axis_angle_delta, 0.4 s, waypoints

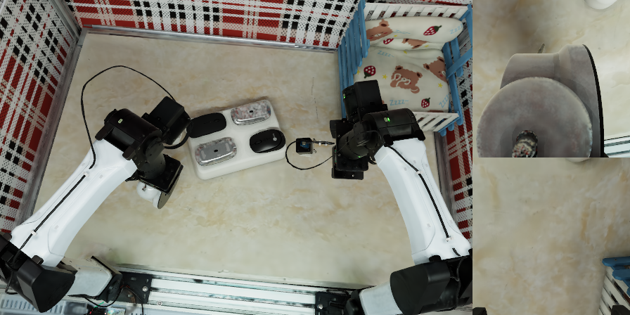R 340 -214 173, 18 4 -98, 98 7 18, 76. L 238 193 184, 1 8 -100, -32 -94 -8, 54. Camera 36 7 919, 34 2 -94, 10 -100 2

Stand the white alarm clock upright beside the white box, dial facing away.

right gripper: 7.7
left position: 1.1 -12.3 -1.9; rotation: 0.01 -0.06 -1.00 50.5; gripper: 1.3
